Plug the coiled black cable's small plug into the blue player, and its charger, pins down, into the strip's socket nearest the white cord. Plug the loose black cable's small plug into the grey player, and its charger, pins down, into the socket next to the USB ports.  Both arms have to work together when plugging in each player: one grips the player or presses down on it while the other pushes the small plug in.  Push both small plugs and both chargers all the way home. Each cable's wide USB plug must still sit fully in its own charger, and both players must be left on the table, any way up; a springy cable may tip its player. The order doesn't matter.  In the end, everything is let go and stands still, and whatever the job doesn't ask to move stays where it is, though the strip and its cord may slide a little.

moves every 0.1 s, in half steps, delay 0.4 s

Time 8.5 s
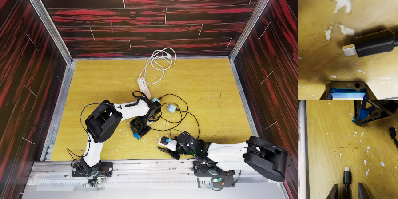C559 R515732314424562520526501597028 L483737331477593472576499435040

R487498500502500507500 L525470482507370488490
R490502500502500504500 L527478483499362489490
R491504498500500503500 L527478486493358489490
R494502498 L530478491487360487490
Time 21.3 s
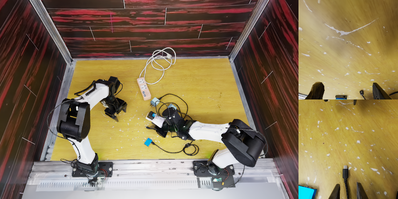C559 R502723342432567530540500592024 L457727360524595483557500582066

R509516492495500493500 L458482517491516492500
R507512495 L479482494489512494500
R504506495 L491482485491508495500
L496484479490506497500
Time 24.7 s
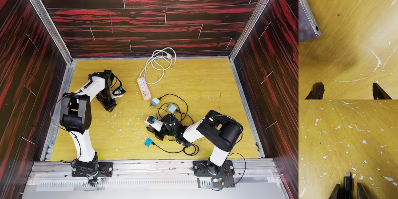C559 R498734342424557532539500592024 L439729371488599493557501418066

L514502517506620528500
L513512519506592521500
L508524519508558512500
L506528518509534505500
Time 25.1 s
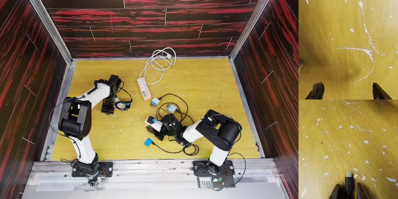C559 R497735342423557530538501593024 L440730369475597507484503401066

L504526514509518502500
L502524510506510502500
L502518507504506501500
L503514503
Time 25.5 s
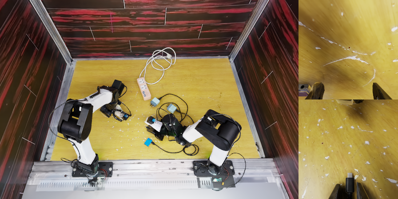C559 R497735342423556530537501593024 L441734369471595516444497417066

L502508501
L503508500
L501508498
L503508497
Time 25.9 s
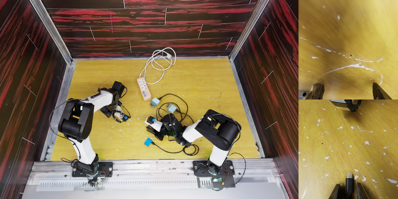C559 R497735342423556530537501593024 L441736370472594518440498420066

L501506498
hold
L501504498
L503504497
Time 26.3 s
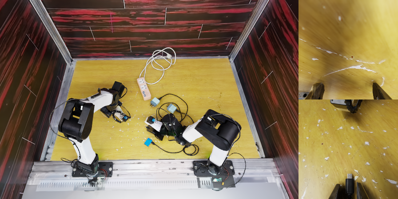C559 R497734342423556530537501593024 L441737370472594519440498420066

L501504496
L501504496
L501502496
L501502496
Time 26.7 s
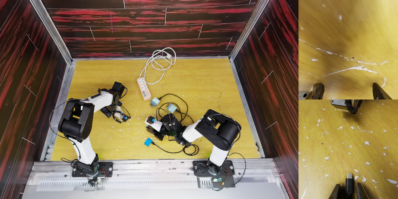C559 R497735342423556530537501593024 L441737370472594520440499420066

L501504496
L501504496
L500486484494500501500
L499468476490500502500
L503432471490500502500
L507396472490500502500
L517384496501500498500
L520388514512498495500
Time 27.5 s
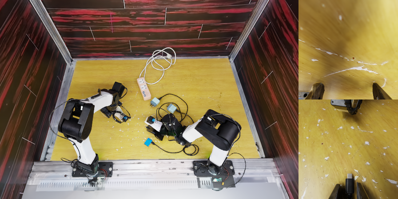C559 R497735342423556530537501593024 L441737370471594520439499420066

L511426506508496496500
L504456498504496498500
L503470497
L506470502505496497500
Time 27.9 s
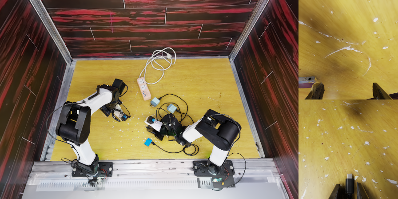C559 R497735342423556530537501593024 L442726368470594518438495422066

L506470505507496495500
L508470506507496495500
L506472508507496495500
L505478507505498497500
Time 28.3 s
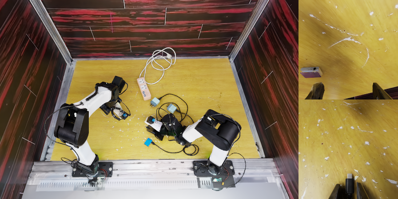C559 R497735342423556530537501593024 L442723368470594517438495422066

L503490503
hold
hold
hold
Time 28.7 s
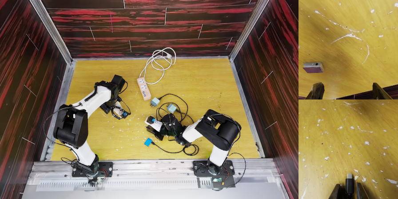C559 R497735342423556530537501593024 L442720368471594519439497421066

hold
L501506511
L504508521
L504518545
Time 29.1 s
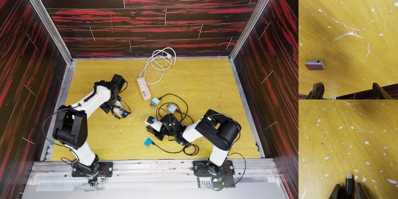C559 R497735342423556530537501593024 L443719368471594520439498421066

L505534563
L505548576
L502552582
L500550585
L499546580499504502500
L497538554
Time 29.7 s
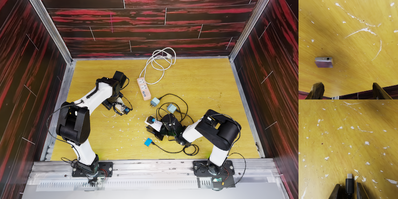C559 R497735342423556530537501593024 L445719375472594521439500421066

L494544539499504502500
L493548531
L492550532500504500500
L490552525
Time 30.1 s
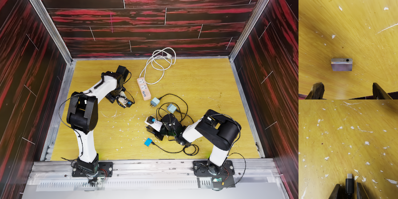C559 R497735342423556530537501593024 L447725388472594521439500420066

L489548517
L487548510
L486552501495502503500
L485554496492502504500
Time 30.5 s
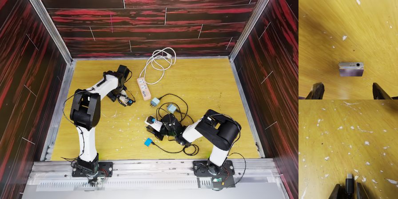C559 R497735342423556530537501593024 L447728392473594522439501421066

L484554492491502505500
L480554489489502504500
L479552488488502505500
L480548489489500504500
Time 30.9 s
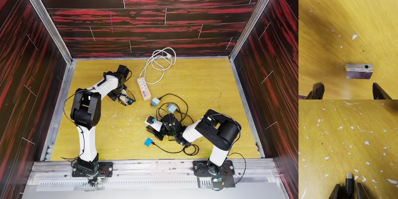C559 R497735342423556530537501593024 L447730394474593525438504421067

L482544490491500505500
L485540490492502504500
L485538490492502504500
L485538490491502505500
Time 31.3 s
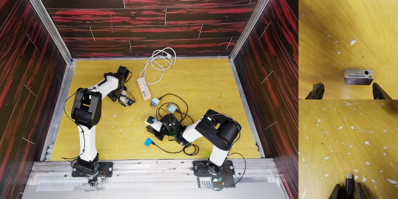C559 R497735342423556530537501593024 L447732394473593524438503421067

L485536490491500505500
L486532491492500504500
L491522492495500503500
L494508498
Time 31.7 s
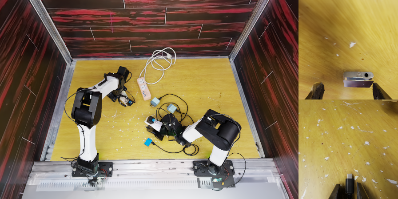C559 R497735342423556530537501593024 L447733394473593524438502421067

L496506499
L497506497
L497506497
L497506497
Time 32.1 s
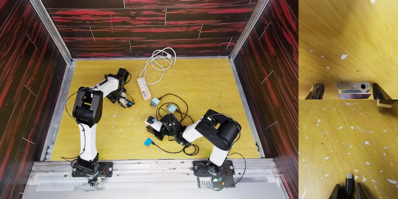C559 R497735342423556530537501593024 L446737393472594521438499422067

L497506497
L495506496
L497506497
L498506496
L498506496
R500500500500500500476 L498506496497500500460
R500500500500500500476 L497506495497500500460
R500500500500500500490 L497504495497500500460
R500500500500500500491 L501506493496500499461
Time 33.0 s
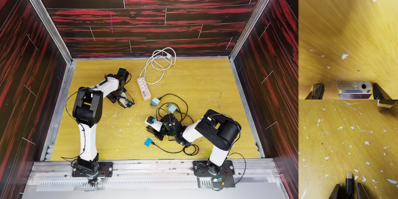C559 R497735342423556530537501593024 L445737393472594521438499422067

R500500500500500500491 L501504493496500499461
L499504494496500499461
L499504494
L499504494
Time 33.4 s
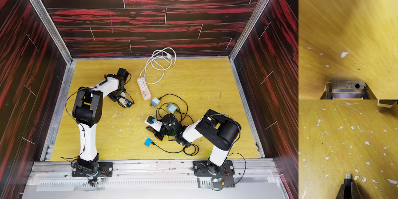C559 R497735342423556530537501593010 L445737394471593522438499422040

L499504494
L499504494
R501494498498500499491 L500494487
R501490498 L502484481493500499490
R489486504 L510466472495488493490
R476482511 L515450463497476487490
R463482516 L528450453506440471490
R456484516503500505491 L541452450514410457490
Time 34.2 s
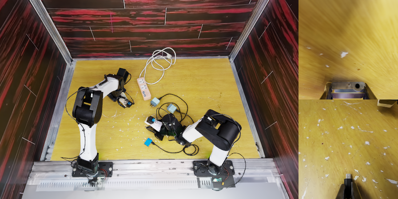C559 R497734342423557530537502593010 L445737394471593522438499422040

R459494513 L546454450520384454490
R463504511 L548454454521370452490
R470504509 L550456458520362454490
R474500507 L551456459518358456490
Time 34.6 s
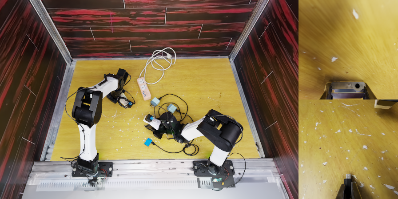C559 R494733344424558530538502592010 L445736388474596514450499413040

R479496504 L554458459513356459490
R485496503 L556460460509356461490
R486494501503498505491 L556460463505354463490
R486492501503498505491 L556460463501354464490
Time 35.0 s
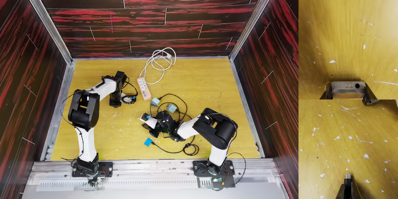C559 R490734345425559530538502592010 L449736379485599506509507401040

R486492501503498505491 L555458465495354468490
R486492501503498505491 L556458466493356471490
R486492501503498505491 L555458465486356476490
R489492501503498505491 L553460466484356479490
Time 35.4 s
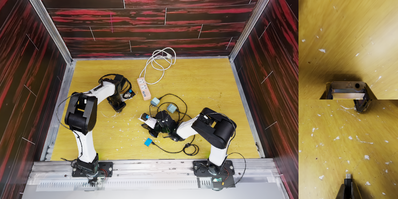C559 R490734346425559530538502592010 L454735371498600498571500430040

R493492502 L552460468478358482490
R496492502 L549458468476358485490
R497496500 L551458472473362488490
L550458477474364491490
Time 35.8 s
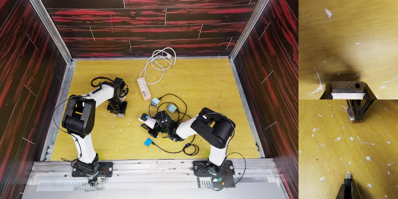C559 R489734346425558530538501593010 L459735363511599491599488493040

L555466483479384494490
L561474488484400495490
L565484496494428495490
L567492500501448496490
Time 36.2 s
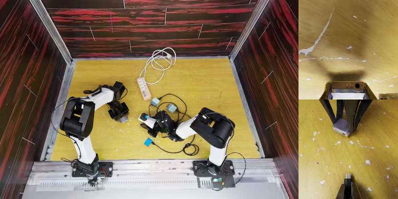C559 R488733346423557531538501593010 L463735355522596483581491558040

L554492510508468496490
L542498509510482498490
L529504506508490499490
L523508503508494499490
